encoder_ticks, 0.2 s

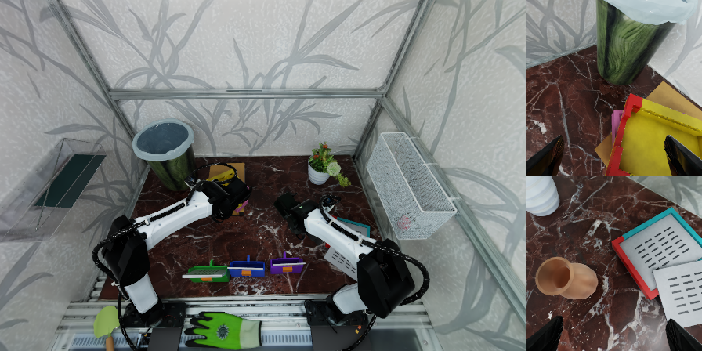R joints 33 83 58 -59 40 84, 273 -258 142, 41 -50 -76, -79 -61 -3, 91. L joints -44 103 86 -65 -60 -94, 355 165 219, 65 58 -49, 73 -65 20, 90. Camera -116 -58 893, 64 -1 -77, -1 -100 0
2421,2992,2708,1374,2501,3000,91,1549,3217,3024,1313,1363,976,90

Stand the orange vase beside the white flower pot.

2500,3113,2683,1446,2669,3118,91,1550,3199,3005,1331,1391,991,91
